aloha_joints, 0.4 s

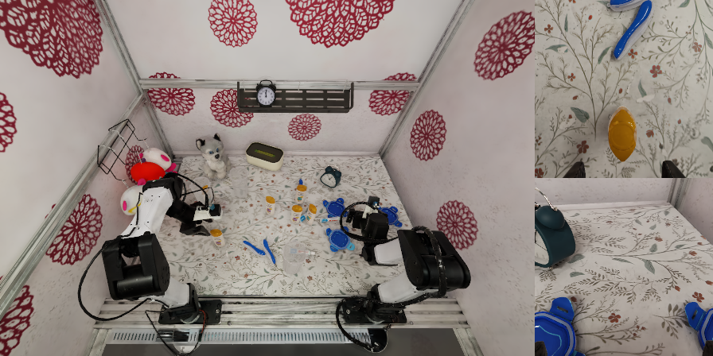R joints -4 91 13 55 10 1, 355 -349 93, 92 -21 -33, -20 -98 4, 93. L joints 9 87 67 -77 30 101, 243 263 157, 0 -50 -86, -100 1 0, 48. Camera -130 53 879, 64 0 -77, 0 -100 0
[0.162, 1.512, 1.173, -1.340, 0.524, 1.768, 0.51, -0.062, 1.582, 0.221, 0.966, 0.170, 0.019, 1.00]

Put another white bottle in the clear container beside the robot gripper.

[0.096, 1.513, 1.034, -1.141, 0.521, 1.687, 0.52, -0.062, 1.582, 0.221, 0.966, 0.170, 0.019, 1.00]
